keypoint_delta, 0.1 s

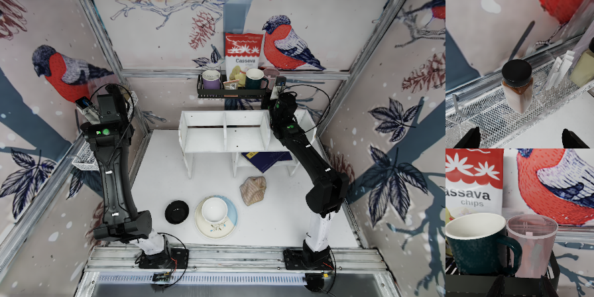R 212 450 700, -3 -9 100, 100 -1 3, 29. L -423 451 440, -76 48 44, 51 1 86, 72. Camera 889, 0 78 63, 100 0 0

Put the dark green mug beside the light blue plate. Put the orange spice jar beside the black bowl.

R496507519501510501510509499 L480508514507493511498497506
